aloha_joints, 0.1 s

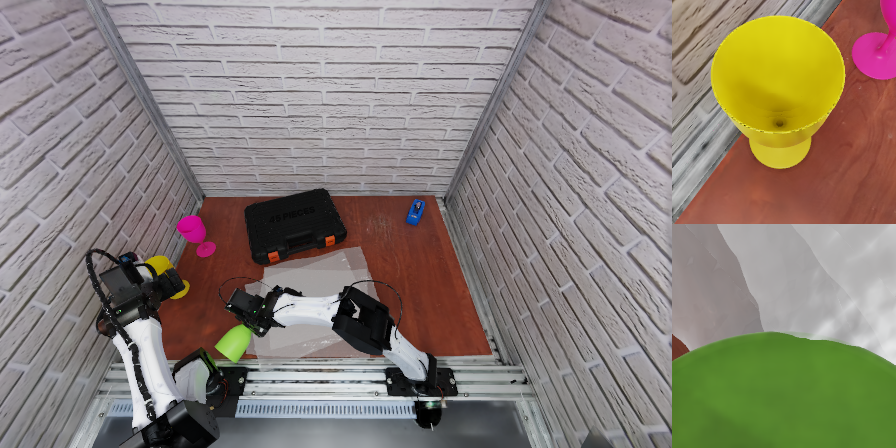R joints 74 128 97 -29 3 103, 163 217 42, 19 47 -86, -46 -74 -50, 51. L joints 38 44 46 -45 2 1, 205 455 200, 59 42 -69, 58 -82 0, 94. Camera -123 -50 891, 63 -1 -78, 0 -100 1
[0.664, 0.773, 0.803, -0.783, 0.035, 0.019, 1.00, 1.289, 2.228, 1.696, -0.503, 0.060, 1.797, 0.54]

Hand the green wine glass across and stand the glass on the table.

[0.664, 0.773, 0.803, -0.783, 0.035, 0.019, 1.00, 1.278, 2.226, 1.689, -0.483, 0.085, 1.800, 0.53]
